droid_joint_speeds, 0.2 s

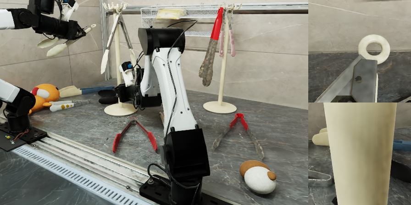R joints 46 131 65 60 -29 -3, 341 155 90, 28 96 -10, 96 -28 0, 17. L joints -5 42 46 -19 -7 1, 299 297 308, 97 3 -25, 2 -100 -4, 13. Camera -374 -458 372, 80 49 -34, 53 -85 0

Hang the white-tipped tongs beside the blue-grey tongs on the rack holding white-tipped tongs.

[0.00, -0.01, 0.00, -0.01, 0.00, -0.02, 1.00, 0.00, 0.00, 0.00, 0.00, 0.00, 0.00, 1.00]
